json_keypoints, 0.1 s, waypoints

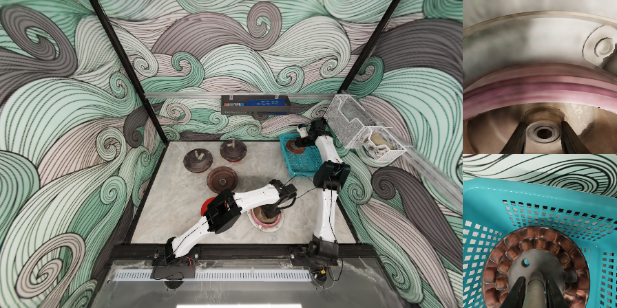R 623 -397 111, 58 10 -81, 17 -99 0, 19. L 188 -121 37, -1 4 -100, -89 -46 0, 37. Camera -55 60 795, 65 0 -76, 0 -100 0
{"right": {"points": [554.0, -409.4, 207.8, 620.1, -378.2, 110.7, 626.8, -416.6, 110.7]}, "left": {"points": [189.6, -125.7, 156.5, 162.5, -134.0, 36.4, 213.2, -108.0, 36.7]}}

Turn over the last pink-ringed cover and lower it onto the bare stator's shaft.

{"right": {"points": [553.9, -409.6, 207.3, 621.4, -387.2, 110.0, 625.0, -407.5, 110.1]}, "left": {"points": [189.1, -124.9, 170.3, 180.4, -129.2, 50.2, 198.1, -120.0, 50.3]}}
